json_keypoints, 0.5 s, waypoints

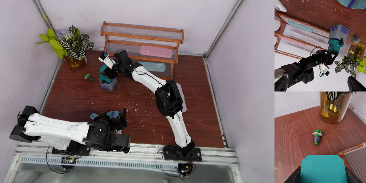R 431 157 168, 33 77 -55, 92 -40 -1, 58. L 130 64 229, 86 -7 -50, -9 95 -30, 88. Camera -135 -40 883, 51 0 -86, 4 -100 2
{"right": {"points": [391.2, 64.9, 233.9, 395.0, 172.9, 168.6, 466.6, 141.6, 167.9]}, "left": {"points": [26.3, 72.4, 288.6, 125.0, 114.9, 212.8, 134.8, 12.5, 244.6]}}

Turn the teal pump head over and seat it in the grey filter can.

{"right": {"points": [392.4, 64.8, 214.9, 415.3, 164.7, 149.7, 449.4, 149.8, 149.5]}, "left": {"points": [26.3, 72.4, 288.6, 124.9, 115.0, 212.7, 134.9, 12.5, 244.6]}}
